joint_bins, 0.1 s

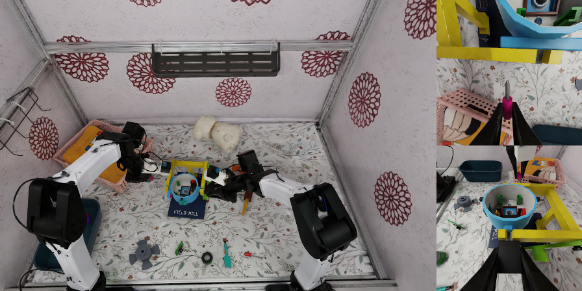R joints 23 99 56 -9 -47 -45, 317 -35 120, 10 84 -54, 99 -10 4, 30. L joints -13 107 88 -62 8 81, 371 197 128, 14 -17 -98, -99 7 -15, 13. Camera -136 -55 900, 65 -1 -76, -2 -100 0

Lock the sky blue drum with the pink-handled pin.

128 128 128 128 128 128 54 127 128 126 129 128 128 0
